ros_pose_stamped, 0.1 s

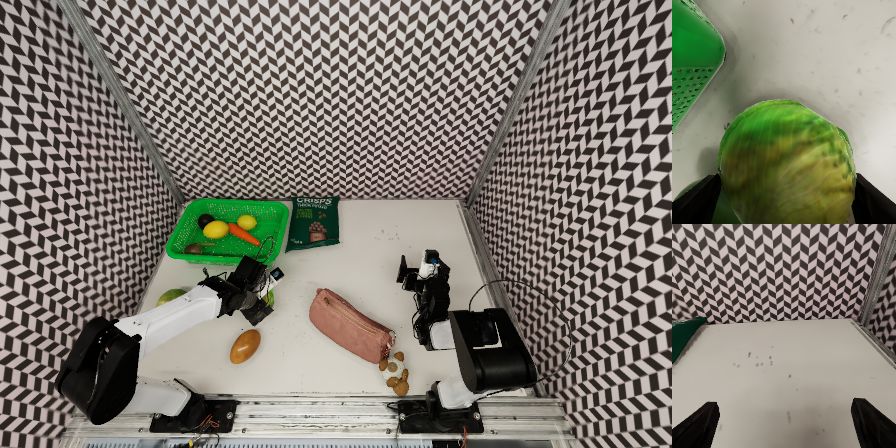R 379 -298 125, 99 -5 -16, -5 -100 -2, 93. L 289 193 64, 43 4 -90, -68 -64 -35, 93. Camera -110 -61 890, 64 1 -77, 0 -100 -1
right_pose: {position: {x: 0.3789, y: -0.2985, z: 0.1252}, orientation: {x: 0.761, y: -0.026, z: 0.648, w: 0.010}}
right_gripper: {position: 0.0934}
left_pose: {position: {x: 0.2887, y: 0.1929, z: 0.0642}, orientation: {x: -0.885, y: 0.410, z: -0.190, w: 0.109}}
left_gripper: {position: 0.0932}

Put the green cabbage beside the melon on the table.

right_pose: {position: {x: 0.3790, y: -0.2984, z: 0.1254}, orientation: {x: 0.761, y: -0.026, z: 0.648, w: 0.010}}
left_pose: {position: {x: 0.2955, y: 0.1950, z: 0.1214}, orientation: {x: -0.862, y: 0.411, z: -0.279, w: 0.104}}
left_gripper: {position: 0.0880}
